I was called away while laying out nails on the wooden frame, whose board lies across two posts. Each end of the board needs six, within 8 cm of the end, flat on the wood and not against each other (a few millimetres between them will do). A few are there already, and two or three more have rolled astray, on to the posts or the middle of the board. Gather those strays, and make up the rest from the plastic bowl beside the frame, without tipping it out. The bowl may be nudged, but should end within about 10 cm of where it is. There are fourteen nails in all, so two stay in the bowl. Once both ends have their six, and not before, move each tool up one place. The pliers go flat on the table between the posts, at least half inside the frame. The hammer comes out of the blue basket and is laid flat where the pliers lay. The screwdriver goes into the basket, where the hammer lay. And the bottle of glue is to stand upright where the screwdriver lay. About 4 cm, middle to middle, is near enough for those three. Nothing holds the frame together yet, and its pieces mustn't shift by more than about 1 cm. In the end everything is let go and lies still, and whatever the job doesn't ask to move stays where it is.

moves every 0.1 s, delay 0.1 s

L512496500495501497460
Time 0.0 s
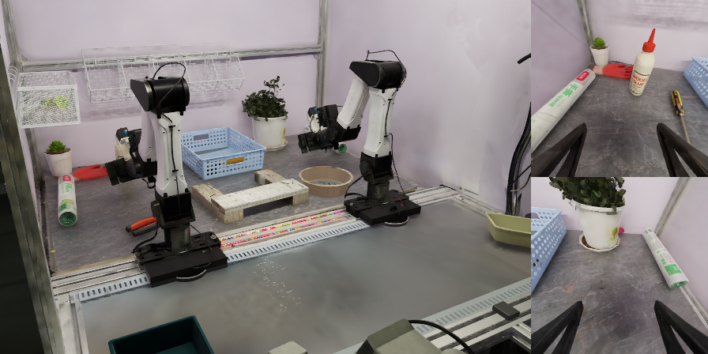C522 R542623644473540587593489534093 L392618566442533574577493563093

L525492499490502495460
L534484499487503493460
L534480499486502492466
L532489494483500490476
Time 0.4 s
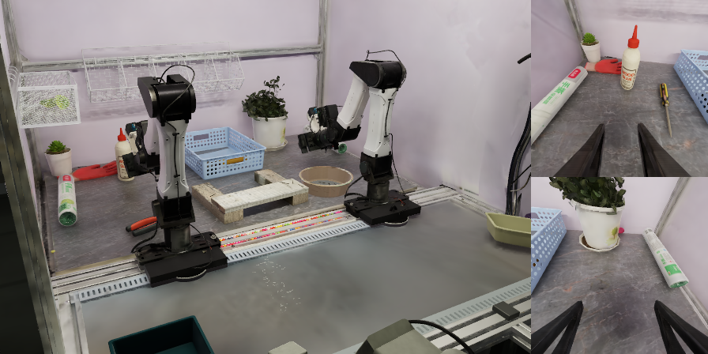C522 R542623644473540587593489534093 L401614568448540575581495559036

L534499490479499489492
L535503486478499488500
L535500486478498489500
R497498489493499497460 L534497485480498490500
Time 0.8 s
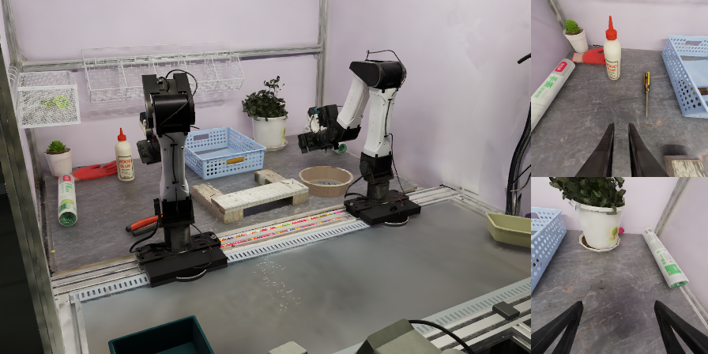C522 R542623644473540587593489534093 L415610569457559568584497555020

R494497478486498494460 L534496486481498491500
R492492469481497492460 L534497485481498491500
R493489468479498492466 L534498485480498491500
R498499464475499489476 L534501486480498491500
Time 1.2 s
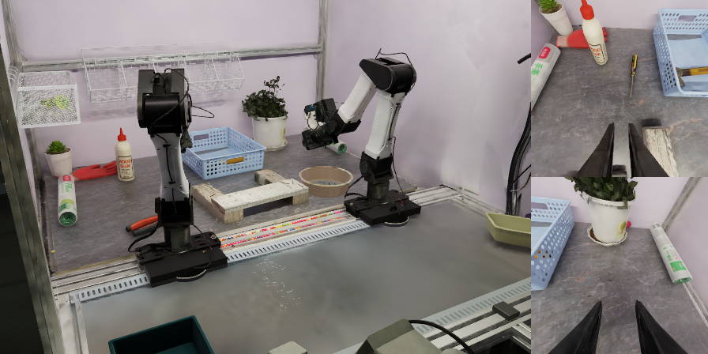C522 R538618637470551581591489540028 L428607568466573559586498551020

R501508460472500487493 L534502485480498492500
R502510457471500486500 L535502485480498492500
R503506457472500487500 L535500485481498492500
R504501457473500487500 L535499486481498492500
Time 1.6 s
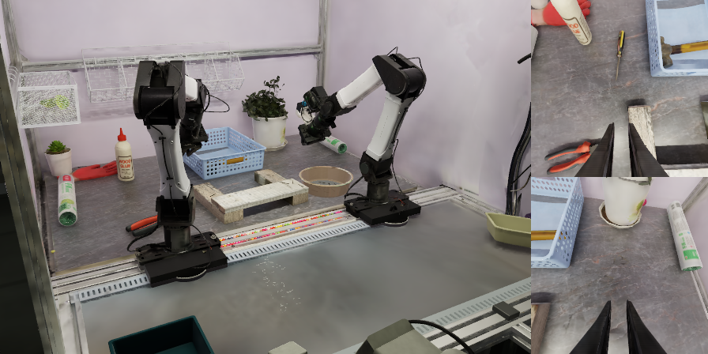C522 R535618627474570566588489546021 L440607567474584547587500549020

R504498456474500488500 L536499486481498492500
R502498455473500488500 L538499486481499491500
R502501454472499487500 L538499485481499491500
R503502454472499487500 L538498485481500491500
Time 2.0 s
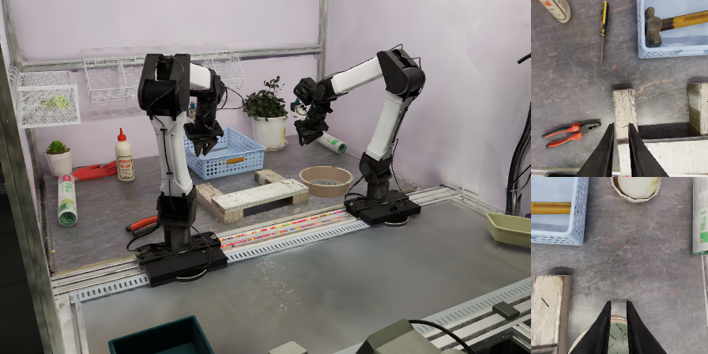C522 R533615617480585548585491551021 L452607567481592533588501547020

R504500453472499487500 L538498485480500491500
R506499465480500490500 L525499486485499494500
R505498467481500491500 L522499485486499494500
R505498469482500491500 L521498484486499495500
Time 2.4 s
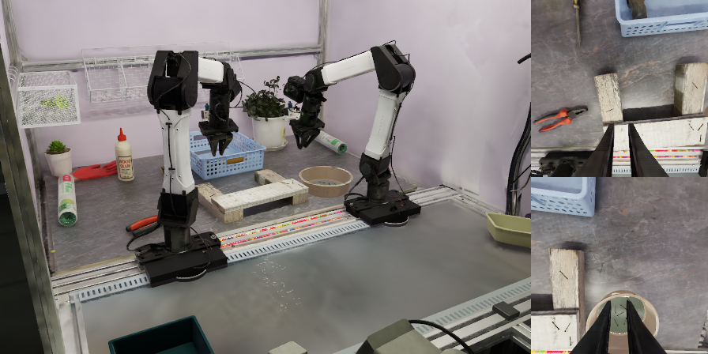C522 R532615606488595527583494556021 L464607566490597520590500544020

R502495470483500492500 L523496488487499495500
R503496477487500494500 L517497490490499496500
R504496479489501494500 L512498489490499497500
R504496481490501494500 L510498489490499498500
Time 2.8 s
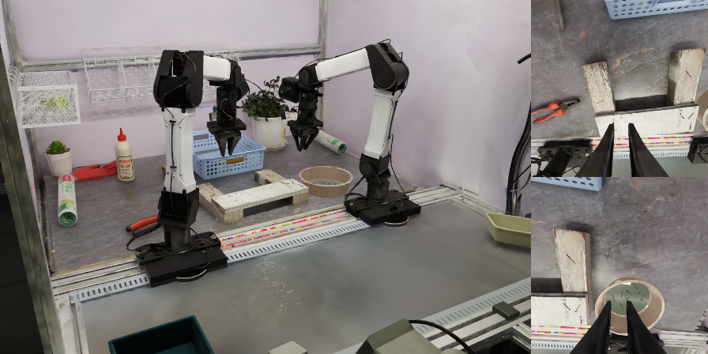C522 R531614600494599514582497557021 L470606565495599512590499543020

R502495483490500495500 L511497491491499498500
R502495484491500496500 L511498491492500498500
R503495485491501496500 L509497490492499498500
R503495485492501495500 L509497491492499498500
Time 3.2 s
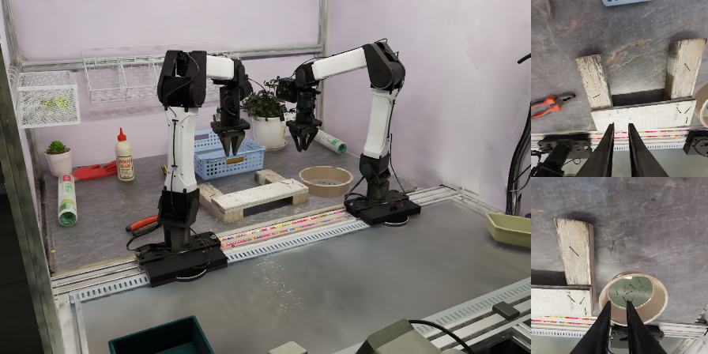C522 R531614597496600508581498558021 L474606565498600507590499543020

R502495486492500495500 L509497492493499499500
R503495487493500496500 L507498492493499499500
R504496490494501497500 L504498492494499500500
R504496492496501497500 L501497492495499500500
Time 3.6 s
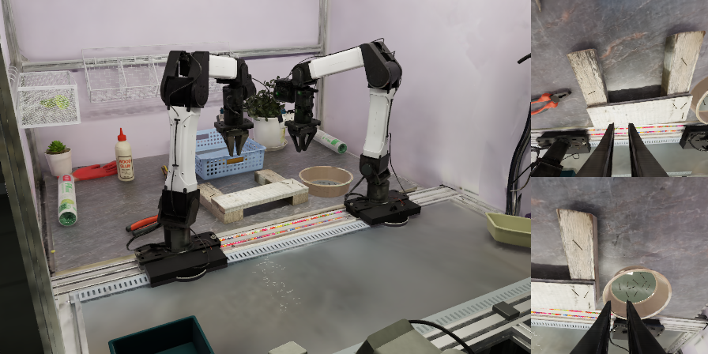C522 R530613594499600502581500559021 L477606565500600503591498542020

R504496494497501497500 L500497492496499501500
R503496495497501498500 L499497493496499501500
R503496495498501498500 L499497493496499501500
R503497496 L499498495497499501500
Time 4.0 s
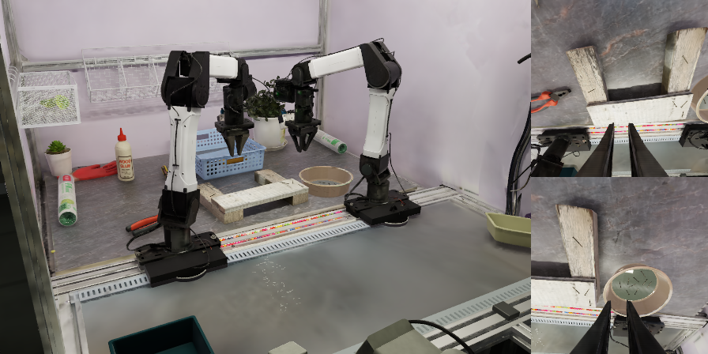C522 R530613594499600501581500559021 L477606564500600501591499542020

R503499497 L499500496
R502499498 L499501497
hold
hold
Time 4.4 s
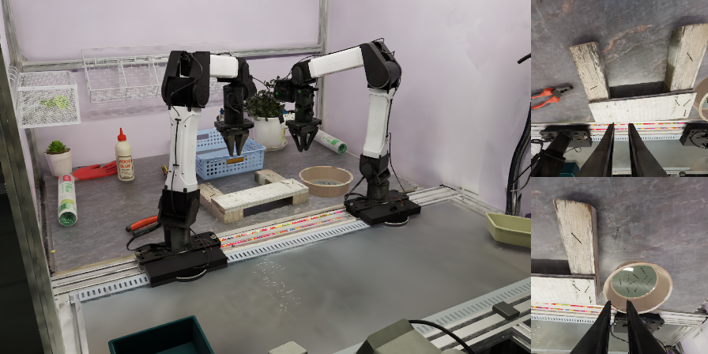C522 R531612593501600499581500558021 L477606563500600499590501543020

hold
hold
L495506498500508500500
L490511495500516500500
L485517493500522500500
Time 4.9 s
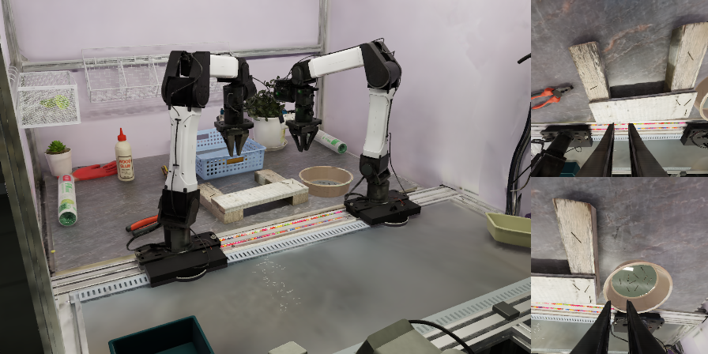C522 R531612593501600499581500558021 L477606562499600498591501541020

L483517492502526499500
L481512495504528498500
L482509497506529497500
L483510498506530497500
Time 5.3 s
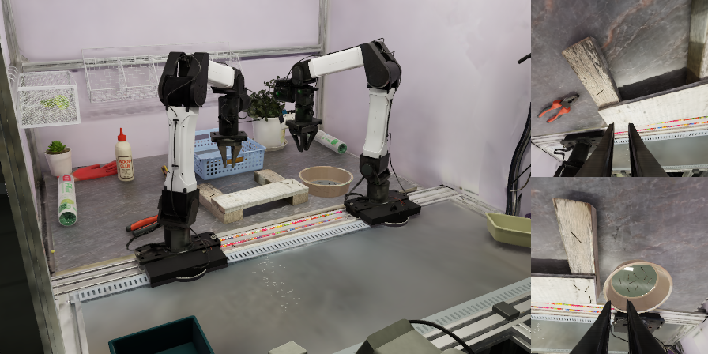C522 R531612593501600499581500558021 L472614558498600494598503519020

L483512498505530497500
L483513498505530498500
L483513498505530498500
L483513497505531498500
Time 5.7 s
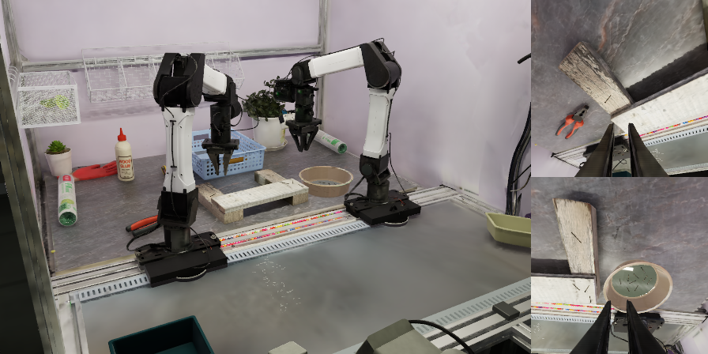C522 R531612593501600499581500558021 L466619556498600494600501493020

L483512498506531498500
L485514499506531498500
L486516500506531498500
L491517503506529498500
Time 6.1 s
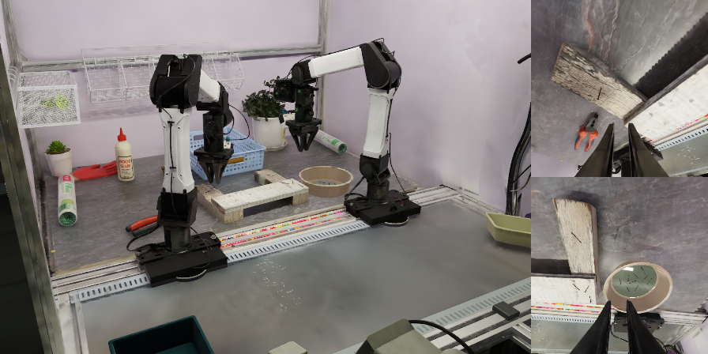C522 R531612593501600499581500558021 L462625553499600494594499466020

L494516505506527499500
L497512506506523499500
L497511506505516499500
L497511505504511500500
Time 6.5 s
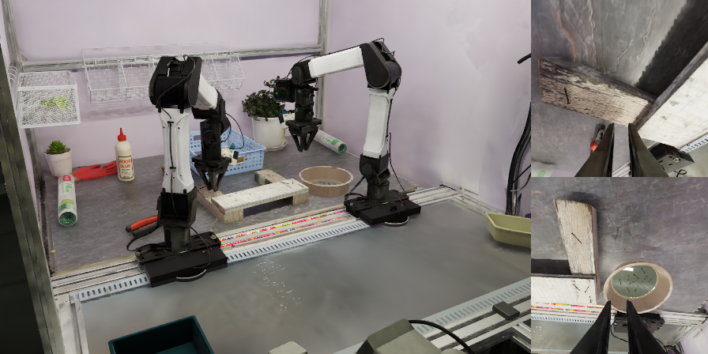C522 R531612593501600500581500558021 L460630553499600496583498445020

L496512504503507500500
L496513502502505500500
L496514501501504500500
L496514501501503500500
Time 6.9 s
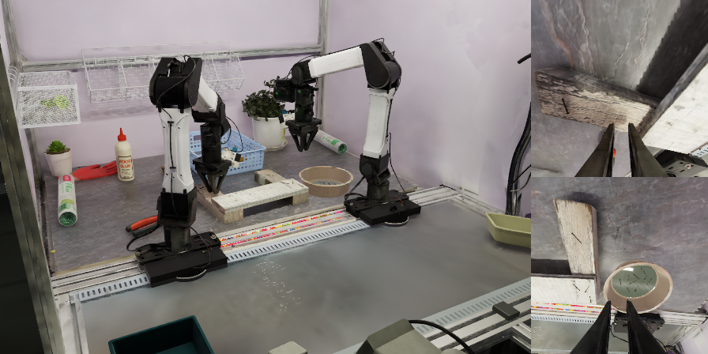C522 R531612593501600500581500558021 L461633554500600498579499439020

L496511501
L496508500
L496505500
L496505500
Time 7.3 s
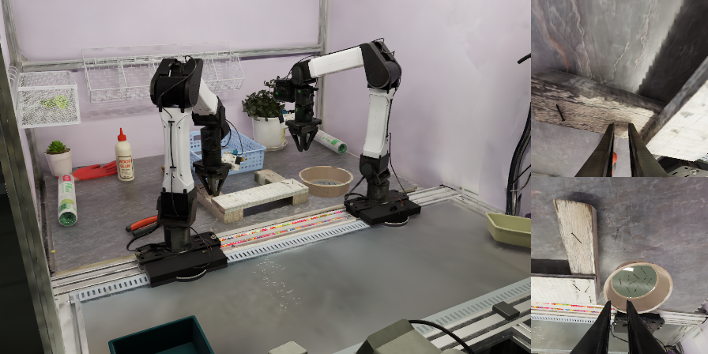C522 R531612593501600500581500558021 L461634554500600499579499438020

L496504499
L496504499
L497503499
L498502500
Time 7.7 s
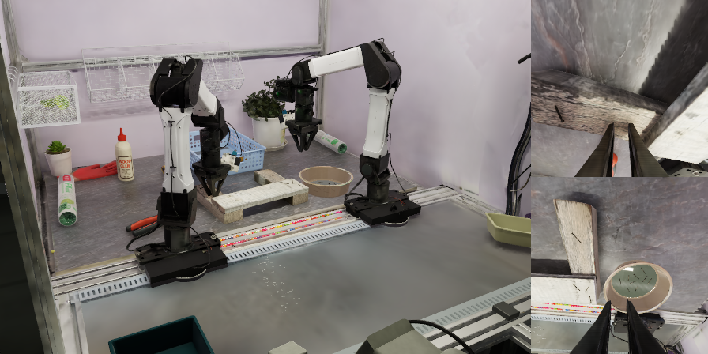C522 R531612593501600500581500558021 L460635554500600498578499438020

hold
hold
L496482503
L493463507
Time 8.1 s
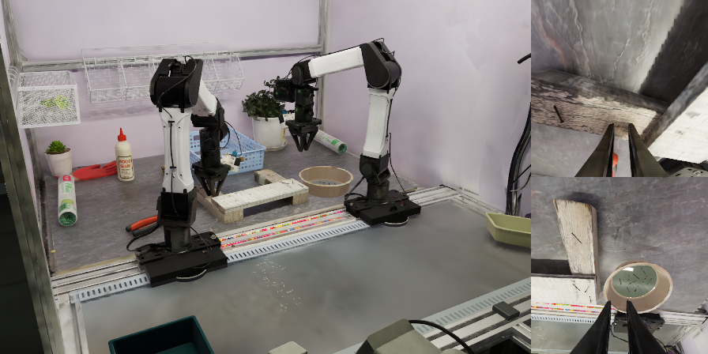C522 R531612593501600500581500558021 L460635554500600498578499437020

L487463519
L483469527
L479483527
L479494523497502501500
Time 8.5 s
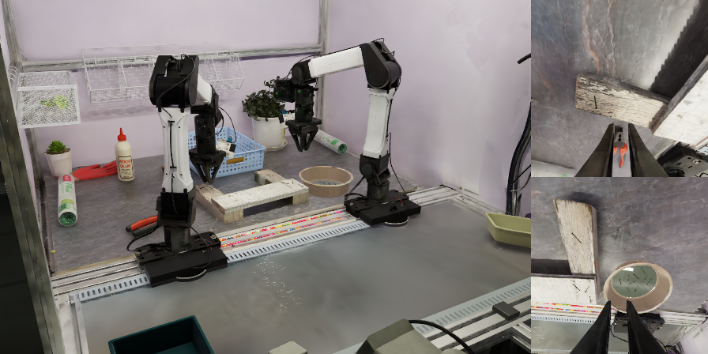C522 R531612593501600500581500558021 L455626561500600502579501439020

L487497515497502501500
L493503511498503500500
L496508508
L496512509
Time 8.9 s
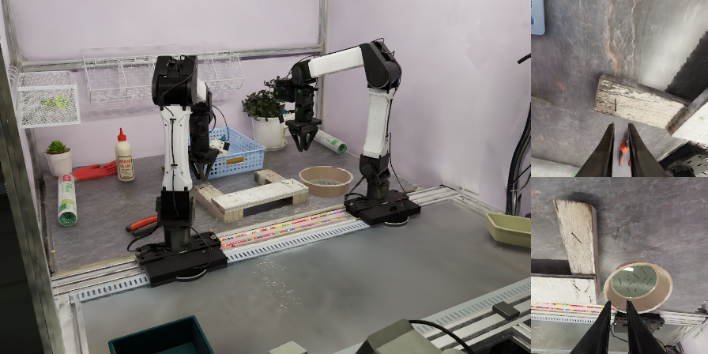C522 R531612593501600500581500558021 L450627566500600499578500438020

L498509509
L500507508
L501506506
L501509504
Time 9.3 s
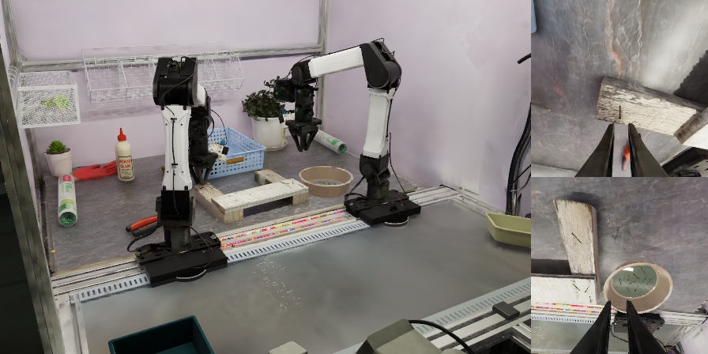C522 R531612593501600500581500558021 L449631568500600499578500437020

L501511501
L501511501
L502511501
L501509502
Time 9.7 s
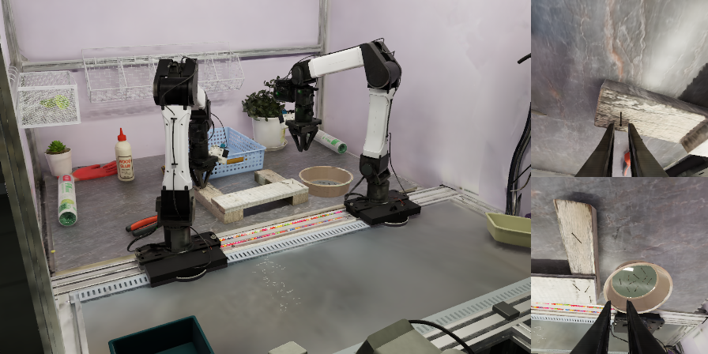C522 R531612593501600500581500558021 L449633568500600499577500437020

L501506501
L501503501
L501502501
hold
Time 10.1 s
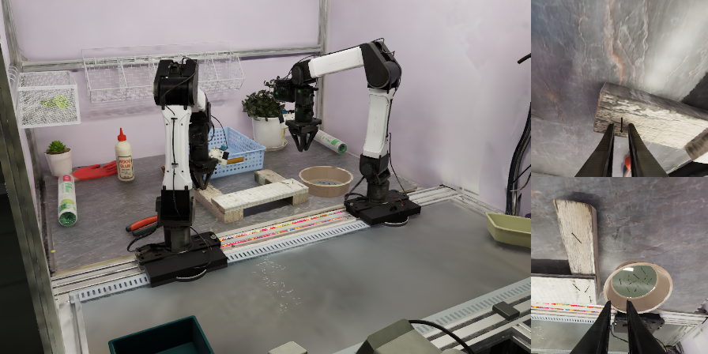C522 R531612593501600500581500558021 L449635568500600500577500437020

hold
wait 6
L501501499500499500480
L501501499500499500480
L502501498499500500494
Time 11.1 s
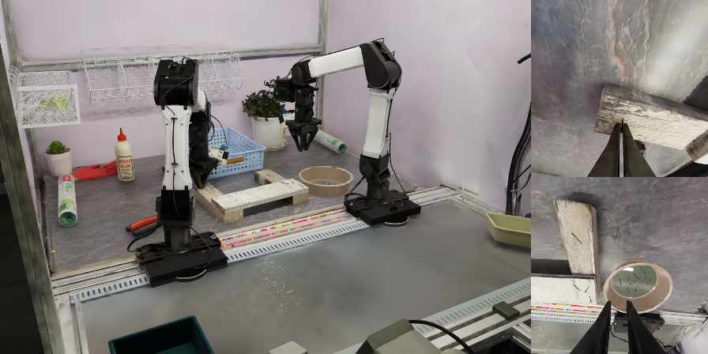C522 R531612593501600500581500558021 L449635569499600500578500437003

L502501498
L501501498
L501501498
L502483497499492500500
L503466495499484500500
L510455485500478500500
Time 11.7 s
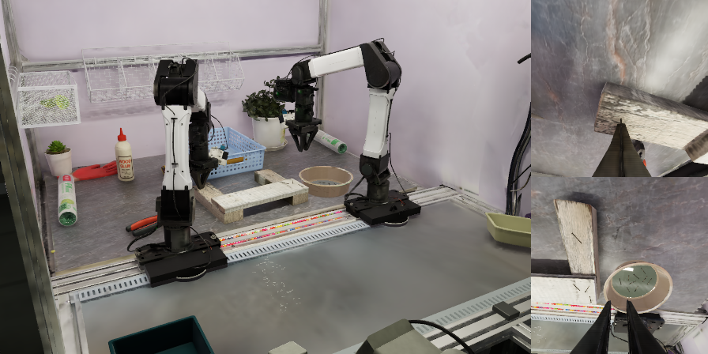C522 R531612593501600500581500558021 L449634568499600498580499439001

L517449477502474500500
L520454469503473500500
L519462468503472500500
L516477466501471500500
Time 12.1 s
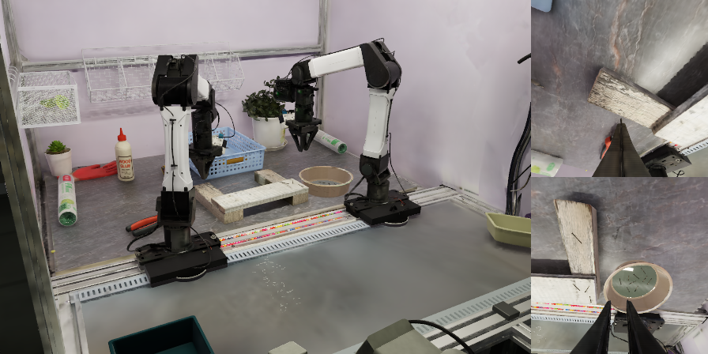C522 R531612593501600500581500558021 L454623563499600499591500459001

L516486467500470500500
L517492468501470500500
L517493471503470500500
L516495472504470500500
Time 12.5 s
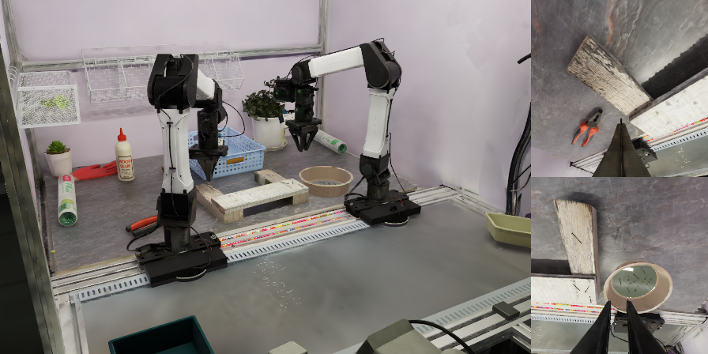C522 R531612593501600500581500558021 L459622552499600495599501484001

L517496475505469499500
L517497477506469499500
L517497479506469499500
L517498479506469499500
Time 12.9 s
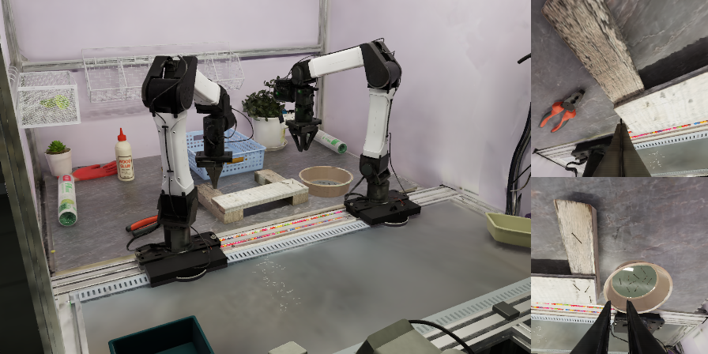C522 R531612593501600500581500558021 L465624541498600494599503513001

L517498480506469499500
L512497487506477499500
L511497490506478499500
L509499491506480499500
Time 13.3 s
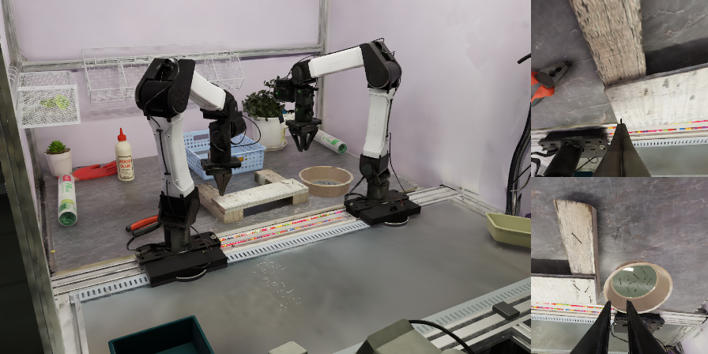C522 R531612593501600500581500558021 L469625535499600495594503533001

L509500490505481499500
L507498493505485499500
L505499498505489499500
L503500500505493499500
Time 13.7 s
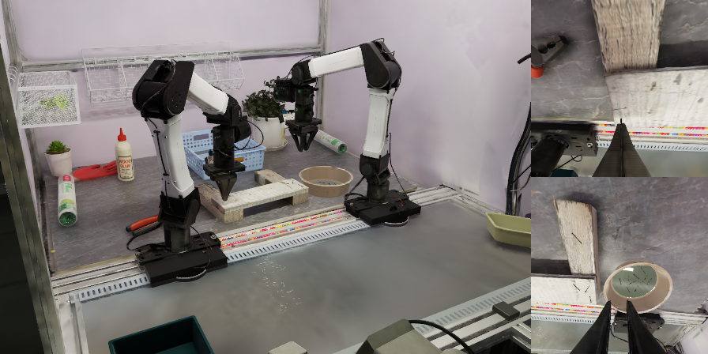C522 R531612593501600500581500558021 L472628531499600495588504548001

L502501500505496499500
L502502501505498499500
L502502501505498499500
L503502501505499499500
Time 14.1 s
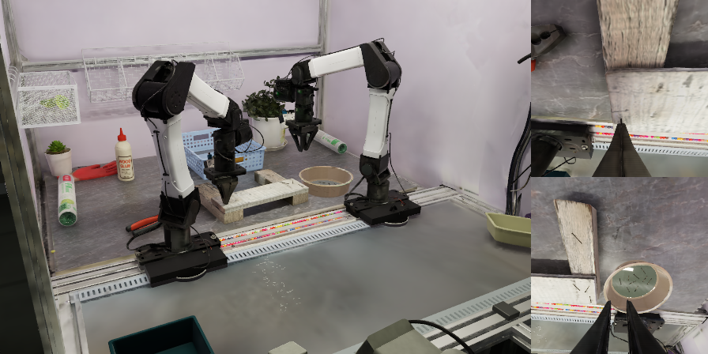C522 R531612593501600500581500558021 L472630530499600495586504551001

L502501502505499499500
L502498503505499499500
L501496503505499499500
L501496503505499499500
